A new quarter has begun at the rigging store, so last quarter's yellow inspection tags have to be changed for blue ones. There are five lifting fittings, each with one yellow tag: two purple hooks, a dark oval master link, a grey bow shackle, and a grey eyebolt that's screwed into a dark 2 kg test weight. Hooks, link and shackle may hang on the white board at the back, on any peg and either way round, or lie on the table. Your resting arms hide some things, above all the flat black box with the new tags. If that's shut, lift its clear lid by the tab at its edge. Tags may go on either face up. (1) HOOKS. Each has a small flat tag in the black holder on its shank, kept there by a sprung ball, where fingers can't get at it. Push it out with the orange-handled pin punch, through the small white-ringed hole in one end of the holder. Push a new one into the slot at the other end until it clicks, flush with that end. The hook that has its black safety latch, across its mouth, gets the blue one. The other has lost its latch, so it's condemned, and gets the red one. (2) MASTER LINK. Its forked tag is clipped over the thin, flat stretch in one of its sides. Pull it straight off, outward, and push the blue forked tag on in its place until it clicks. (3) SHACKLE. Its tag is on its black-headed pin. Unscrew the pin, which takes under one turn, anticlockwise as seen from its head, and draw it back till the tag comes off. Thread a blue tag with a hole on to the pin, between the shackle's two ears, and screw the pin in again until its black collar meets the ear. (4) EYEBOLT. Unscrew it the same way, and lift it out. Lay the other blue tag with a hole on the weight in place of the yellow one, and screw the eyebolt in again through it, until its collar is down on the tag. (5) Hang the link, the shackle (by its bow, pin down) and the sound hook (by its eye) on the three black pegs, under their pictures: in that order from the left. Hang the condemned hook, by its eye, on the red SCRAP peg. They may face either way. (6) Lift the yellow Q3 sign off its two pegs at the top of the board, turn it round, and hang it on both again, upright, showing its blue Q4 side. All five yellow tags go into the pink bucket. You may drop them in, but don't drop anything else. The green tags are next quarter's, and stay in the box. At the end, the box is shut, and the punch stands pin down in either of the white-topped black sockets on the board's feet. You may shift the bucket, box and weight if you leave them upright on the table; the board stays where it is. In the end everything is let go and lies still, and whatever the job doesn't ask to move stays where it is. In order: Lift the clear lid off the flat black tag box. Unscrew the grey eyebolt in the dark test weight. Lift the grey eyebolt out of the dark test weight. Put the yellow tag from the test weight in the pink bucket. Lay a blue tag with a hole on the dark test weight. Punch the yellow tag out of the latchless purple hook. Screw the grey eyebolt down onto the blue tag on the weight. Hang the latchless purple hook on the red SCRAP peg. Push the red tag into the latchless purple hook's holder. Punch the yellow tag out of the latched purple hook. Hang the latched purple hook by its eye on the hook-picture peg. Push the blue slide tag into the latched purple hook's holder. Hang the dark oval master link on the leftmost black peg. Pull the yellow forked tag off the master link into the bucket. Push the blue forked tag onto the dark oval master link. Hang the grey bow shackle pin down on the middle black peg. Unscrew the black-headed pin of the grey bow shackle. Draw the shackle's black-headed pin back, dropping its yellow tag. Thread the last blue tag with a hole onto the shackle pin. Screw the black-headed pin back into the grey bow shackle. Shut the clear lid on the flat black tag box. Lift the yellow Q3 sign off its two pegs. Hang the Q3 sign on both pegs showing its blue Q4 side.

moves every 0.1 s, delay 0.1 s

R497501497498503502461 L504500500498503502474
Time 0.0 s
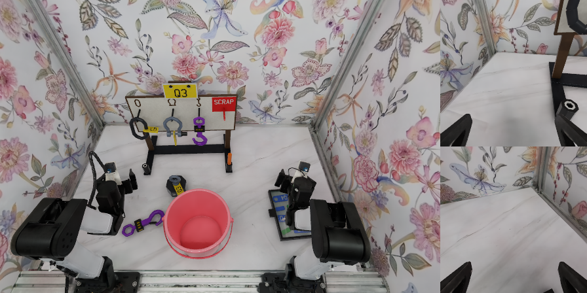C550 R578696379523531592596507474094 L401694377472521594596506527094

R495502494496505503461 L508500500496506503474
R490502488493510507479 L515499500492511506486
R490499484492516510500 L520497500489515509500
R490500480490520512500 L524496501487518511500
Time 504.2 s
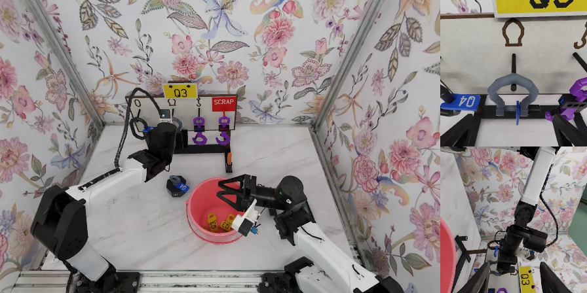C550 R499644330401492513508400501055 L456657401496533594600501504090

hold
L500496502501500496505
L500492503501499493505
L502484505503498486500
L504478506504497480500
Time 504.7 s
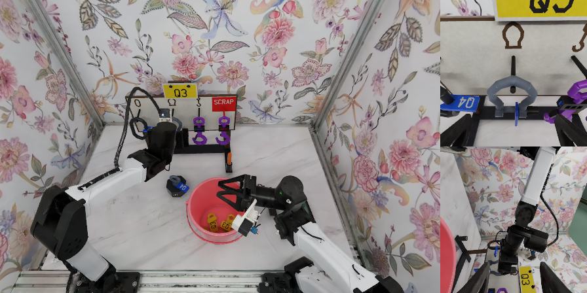C550 R499644330401492513508400501055 L457654401497531595600496505093

L506476507504496476500
L506478507504496474500
L506481507503496474500
L506486507502497474500
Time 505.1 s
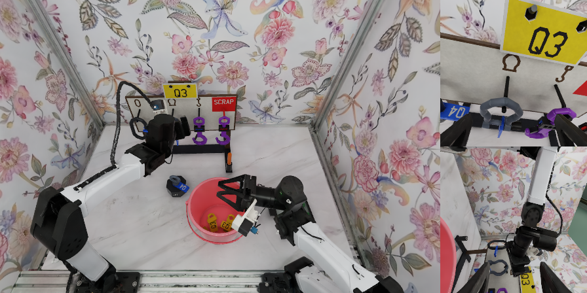C550 R499644330401492513508400501055 L459643403500525597596472508093

L508489508502497474500
L509491508502497473500
L509494509502497473500
L509494510502497473500
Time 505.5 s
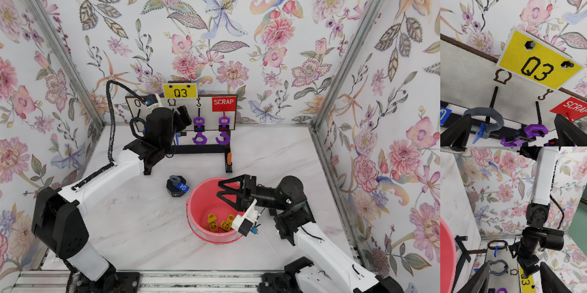C550 R499644330401492513508400501055 L461637405502521598585449509093

L509492510503496473500
L509490511504496473500
L508491510505496472500
L508492510505496472500
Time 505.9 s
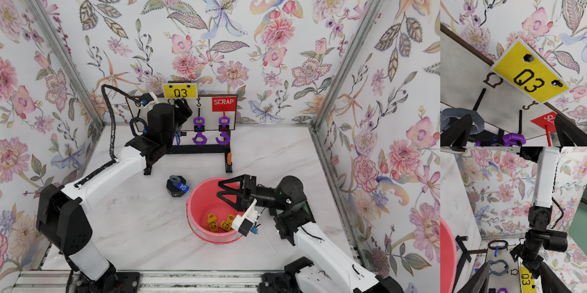C550 R499644330401492513508400501055 L463632407502517599569428510093

L508493510505496472500
L508493511505495472500
L507494510506495472500
L507495510506495473500
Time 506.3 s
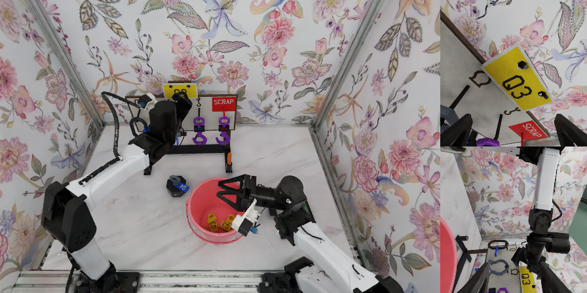C550 R499644330401492513508400501055 L465629409502511599548413509093

L506497510505495473500
L506497510505495473500
L504499508504496479500
L504501508504496479500
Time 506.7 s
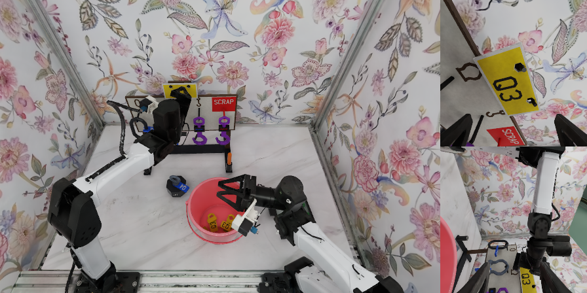C550 R499644330401492513508400501055 L467627411500506600525403506093

L504502509505495478500
L505503509504495479500
L505504508504496482500
L502504505503497487500
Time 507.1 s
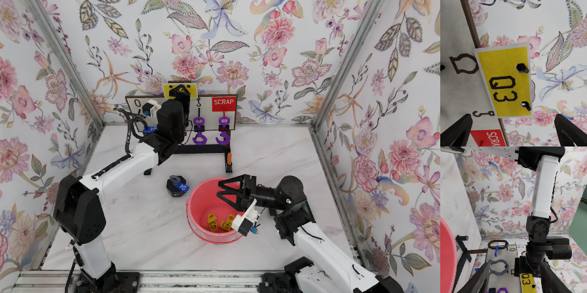C550 R499644330401492513508400501055 L469626413497503600507400503093

L500503504502498492500
L500503503501499496500
L500505504
L501506504
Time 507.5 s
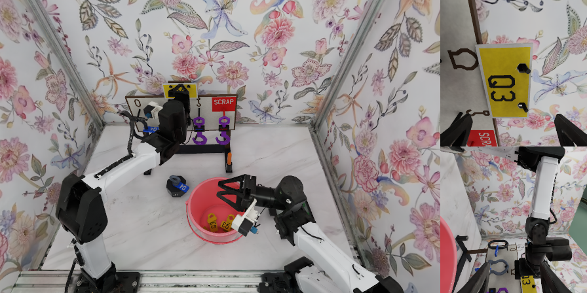C550 R499644330401492513508400501055 L468626413496502600501400502093

L501505503
L501506503
L500505503
L500503502
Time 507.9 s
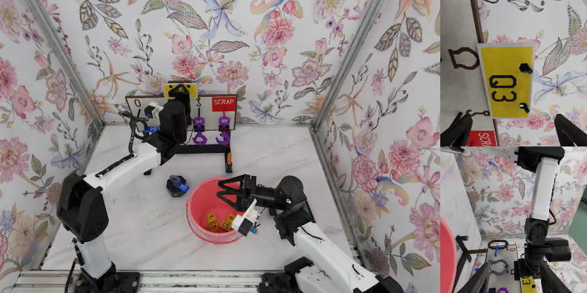C550 R499644330401492513508400501055 L469626414496501600500400501093

L499502501
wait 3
L498501503
L496502506500499500500
L496503511
L496503517
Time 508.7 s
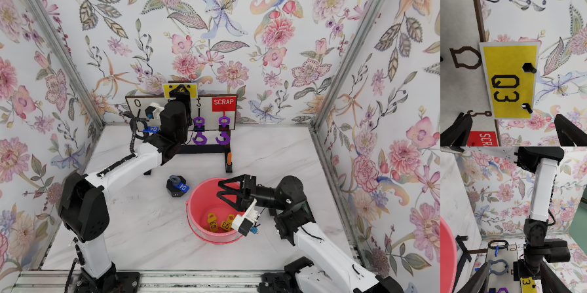C550 R499644330401492513508400502055 L469628415496502600501400502093

L495501520
L494499519
L496498515
L498499510
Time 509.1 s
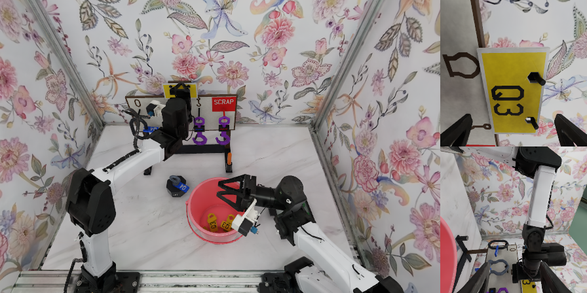C550 R499644330401492513508400502055 L468628420494501600500400501093

L499500509
L498502510
L498503511
L497505511
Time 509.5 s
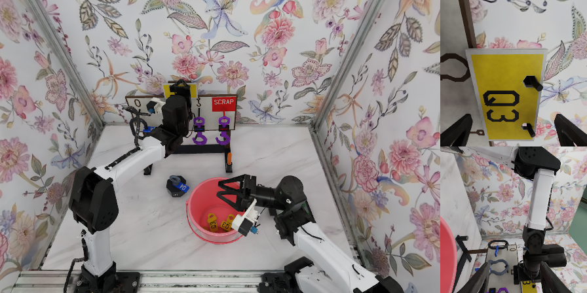C550 R499644330401492513508400502055 L468627422494500600499400500093

L498505509498501501500
L498504507
L499504505
L498503504
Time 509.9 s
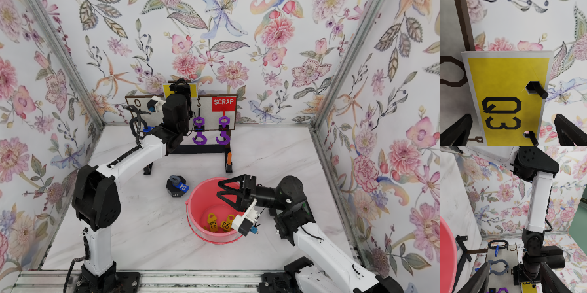C550 R499644330401492513508400502055 L468627424494500600499400500093

L498504503
L498504503
L498504503498501501500
L498504503
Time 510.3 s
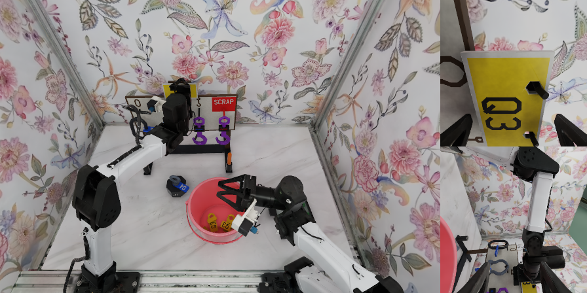C550 R499644330401492513508400502055 L468627424494500600499400500093

L499502502
hold
hold
hold
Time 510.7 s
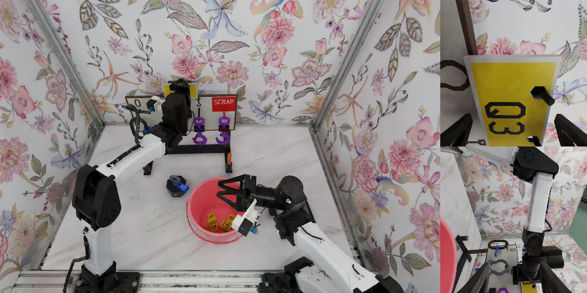C550 R499644330401492513508400502055 L468628425495502600500400502093

hold
L500499500500500500460
L500499500500500500460
L500500500500500500460
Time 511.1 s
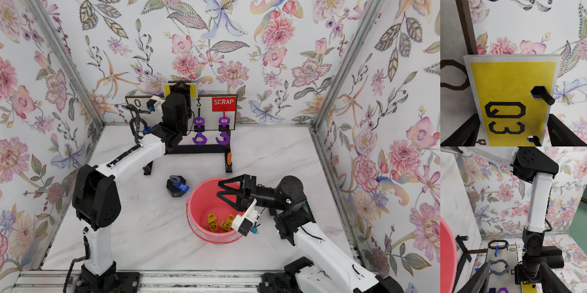C550 R499644330401492513508400502055 L468628425495502600500400502066

L500500500500500500460
L500500500500500500460
L500500500500500500460
hold
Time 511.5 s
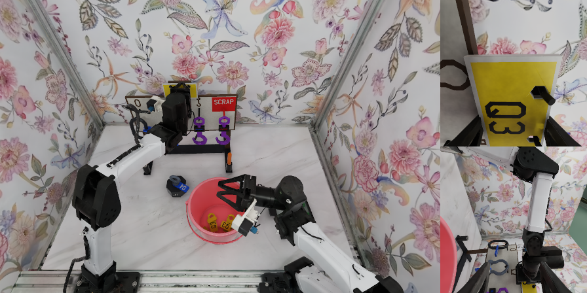C550 R499644330401492513508400502055 L468628425495502600500400502066

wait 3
L501499499
L503498497
L503497494
L503495492
L503496492
L502495489
L501494487
L501493486
L501493484
L501492481
L501492482
L501491482
L501492483
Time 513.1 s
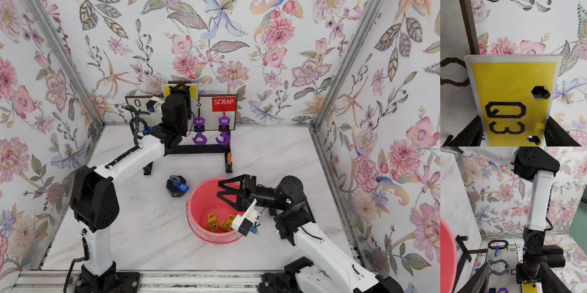C550 R499644330401492513508400502055 L468628423495502600500400502066

L501492484
L501493486
L501493487
L500493488
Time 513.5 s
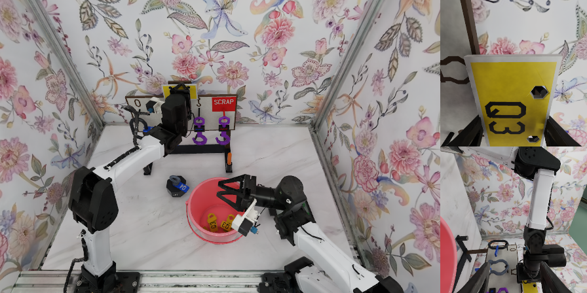C550 R499644330401492513508400502055 L468627422495502600500400502066

L500493488
L500493490
L499493494
L498495497
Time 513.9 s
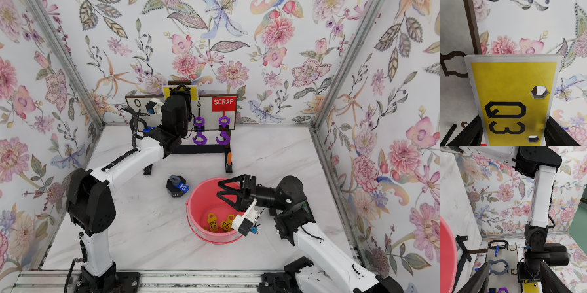C550 R499644330401492513508400502055 L469626419495502600500400502066

L497498499
hold
hold
L499498501
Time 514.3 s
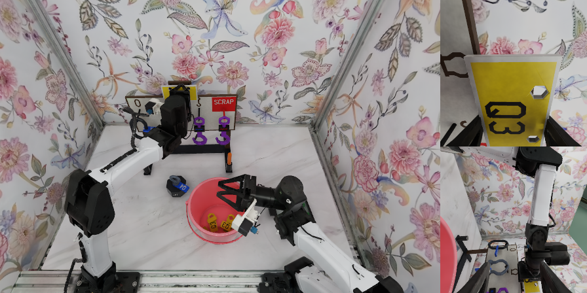C550 R499644330401492513508400502055 L468626419495503600500400503066

L500498501
L500498500
L500498500
L500498501
L500498500
L500498500
L501498500
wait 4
R500493501500502501533 L500499493
R500487501500504502533 L501499486500501500490
R494487502500504502518 L503501472500506500490
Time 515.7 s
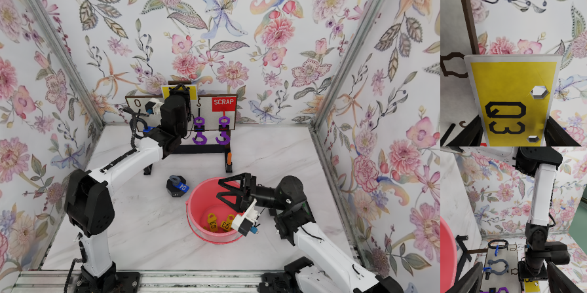C550 R500644330401492515508400502087 L468626418495502600500400502066

R487486502500503501500 L506502462500511500490
R489488503 L508503457500517500490
R494490505 L511502458500522500490
R499493505502503501500 L515505459500526501490
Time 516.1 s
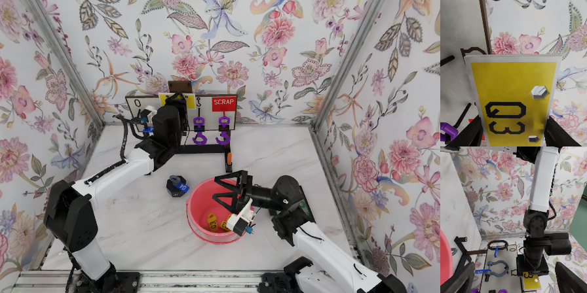C550 R497642330402492516509400504087 L467626405506503600500400503066

R499492503 L519509459499528501490
R499492502 L521512458498529502490
R499492501 L523513458498530502490
R499492500 L523512457498531502490
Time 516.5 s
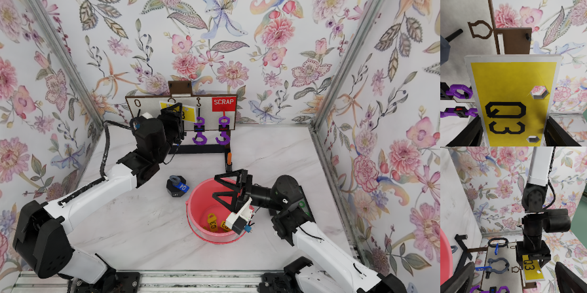C550 R497642331402492518509400504087 L471627390531503595501400503066

R499493500 L521513456498531502490
R500496500 L519515456497530503490
R500498500 L517517456497530503490
L518519455496530503490
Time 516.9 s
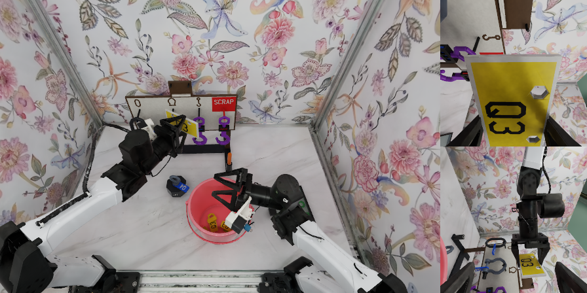C550 R496641331402491518509400502087 L475628376556503583502400502066

L517521454496530504490
L517521453495530504490
L516520453496530504490
L516520453495530504490
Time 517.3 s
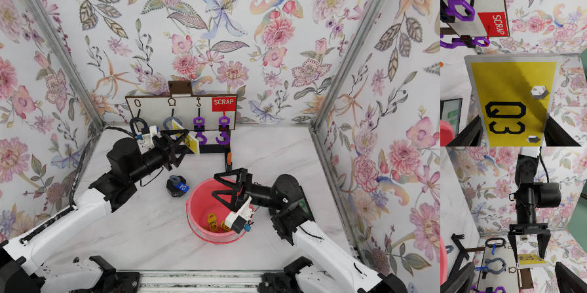C550 R496641331402491518509400502087 L478630362576504564503400502066

L515522452495530504490
L515522451495530504490
L514522449495530504490
L510518464496522504490
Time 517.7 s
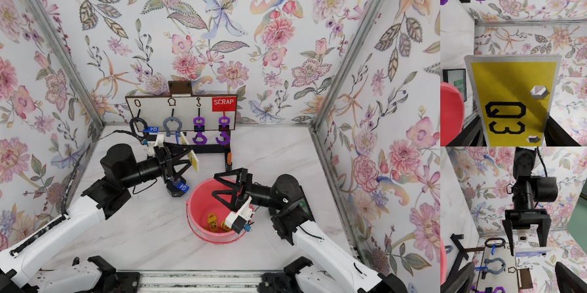C550 R496641331402491518509400501087 L482632348591506541506400502066

L510517463496522503490
L510518460496524503490
L511520453495527504490
L511519452495527504490
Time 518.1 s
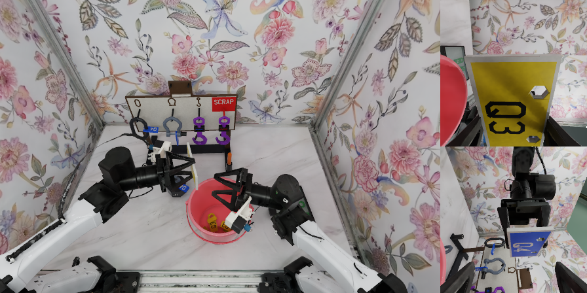C550 R496641331402491518509400501087 L484634338597507523507400502066

L509517461495522503490
L507516466495520503490
L505516471496517503490
L505515473496516503490
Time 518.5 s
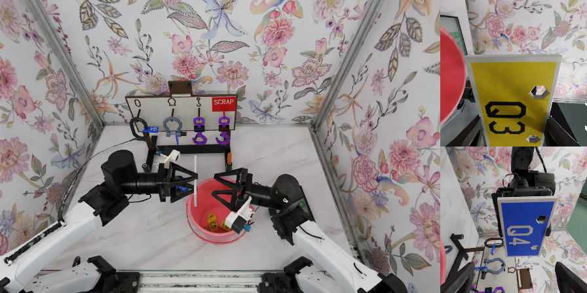C550 R496641331402491518510400501087 L486635328600508504508400501066

L505515476496514503490
L504514479496512503490
L503514482496511503490
L502513485495510503490
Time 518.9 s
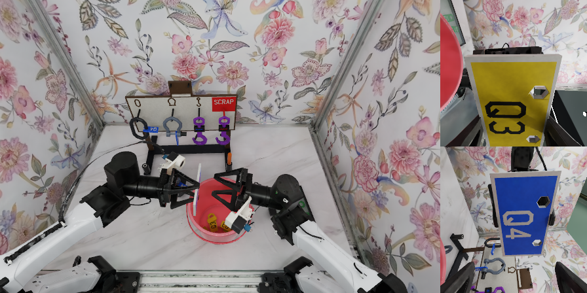C550 R496641331402491518510400501087 L487636322599509494509400500066

L502513486495509503490
L503513486495509503490
L503513487495508503490
L502513490496506503490
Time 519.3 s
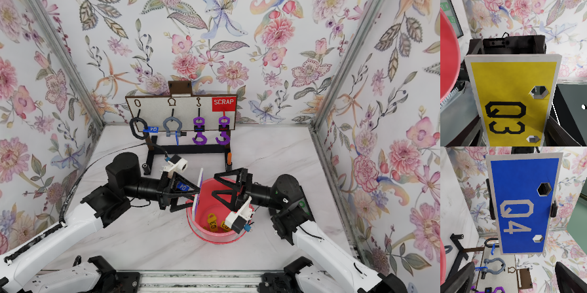C550 R496641331402491518510400501087 L488636319599509488509400500066

L502513494496505503490
L501513496496504503490
L501513496495503503490
L501513497495503503490
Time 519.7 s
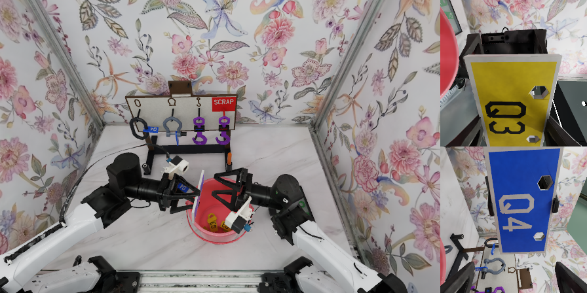C550 R496641331402491518510400501087 L488636318599509486509400499066

L501513497495503503490
L501510498496503503490
L502508499497502502490
L501505499
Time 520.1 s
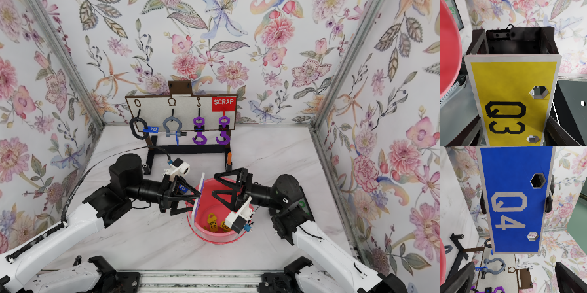C550 R496641331402491518510400501087 L488639317598511484511401502066

hold
hold
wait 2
R493501500
R488501500499500500500
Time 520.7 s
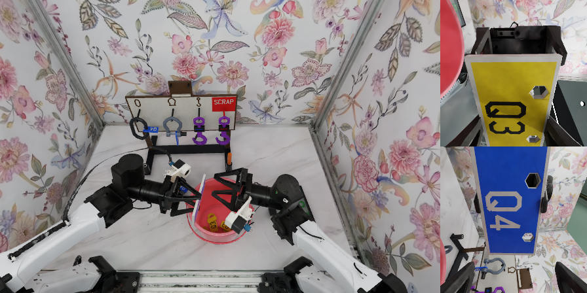C550 R496641331402491518509400502087 L488640317598511483512401503066

R485501501
R488500502
R491498504
R492497504501503501500
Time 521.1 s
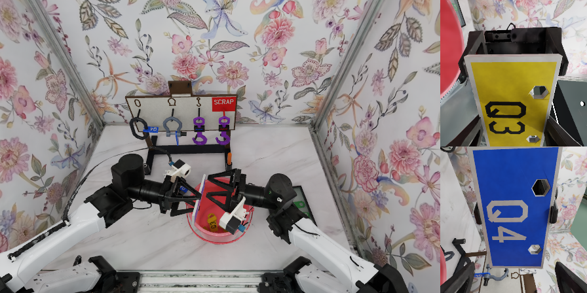C550 R492642330402492516509400504087 L488640317598511483512401503066

R492496504
R494497504
R494497504
R493497504
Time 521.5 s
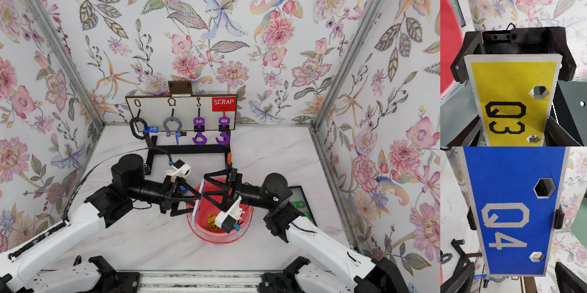C550 R489642331402492517509400505087 L488640317598511483512401503066

R494497502
R497497502
R499498501
R500497501
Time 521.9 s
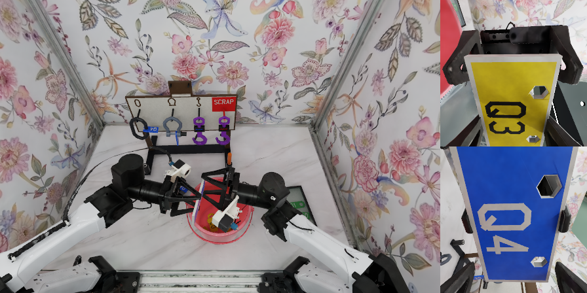C550 R488641332402492518509401504087 L488640317598511483512401503066

R500498501
R500498500
R500498500
hold
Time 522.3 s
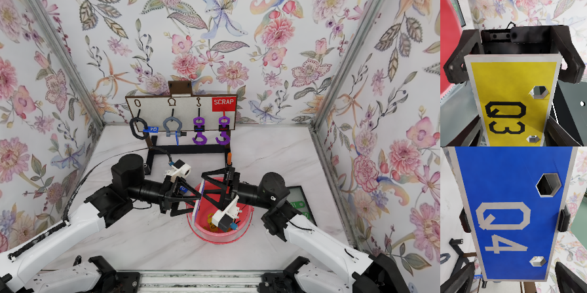C550 R488641332402491518509400503087 L488640317598511483512401503066

R500499500501500500460
R500500500500500500460
R500500500500500500460
R500499500500500500460
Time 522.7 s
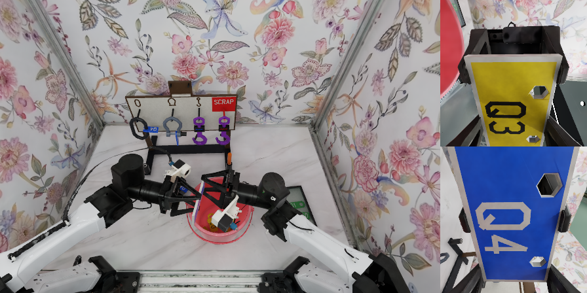C550 R488641332402491518509400503066 L488640317598511483511401503066

R500499500500500500460
R500499500500500500460
hold
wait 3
L500499500500500500524
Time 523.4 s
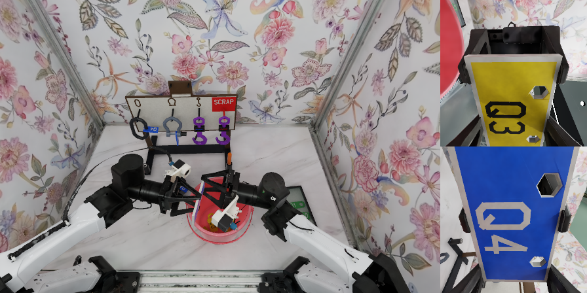C550 R488641332402491518509400503066 L488640317598511483511401503066

L500499500500500500524
L500500500500500500521
hold
R500502500
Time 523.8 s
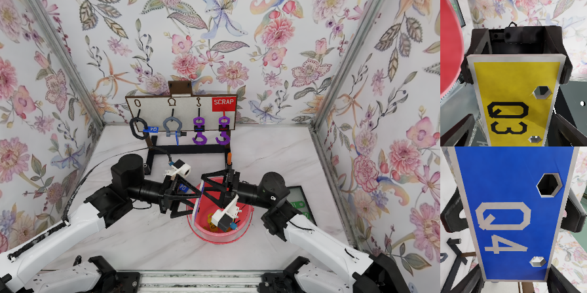C550 R488640332402491518510400502066 L488640317598511483511401503088

R500502499
R500502500 L492499502
R500502500 L486498504
R500502500 L482498504499500501500
R500502500 L486500502
R500502500 L488500499
R500502500 L489498498
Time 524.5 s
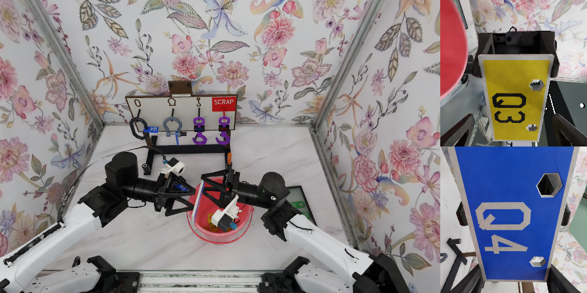C550 R488640332402491518510400502066 L484640319598511484512401504088

R500502500 L488497500
L488496500
R500502500 L489495499
L489493499
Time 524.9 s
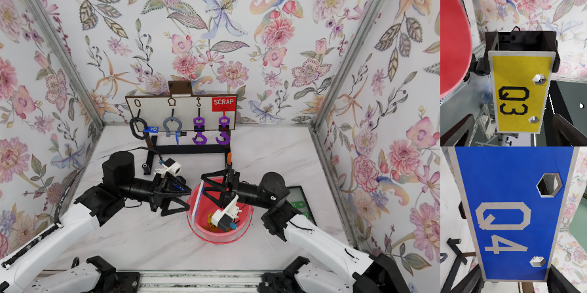C550 R488640332402491518510400502066 L480640319598512485513401505088

L491493499
R500502500 L494493498
L496494498
L497495498
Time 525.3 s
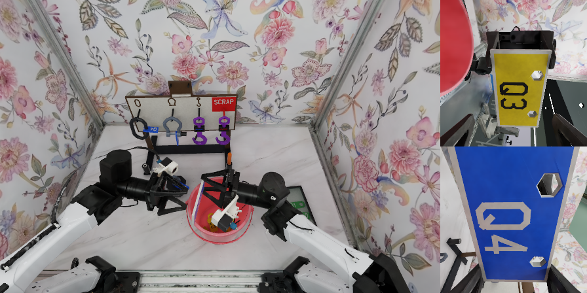C550 R488640332402491518510400502066 L479640319598512484513401504088

L498494499
L498494499
L498495499
L499497500
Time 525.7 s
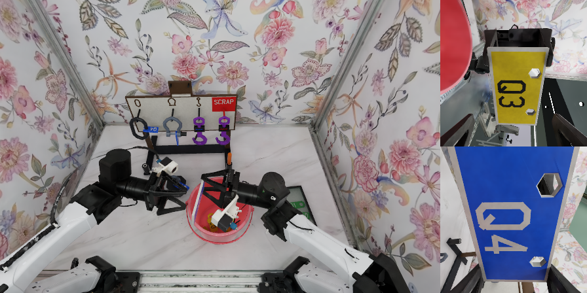C550 R488640332402491518510400502066 L478639319598511483512401503088

hold
hold
hold
hold
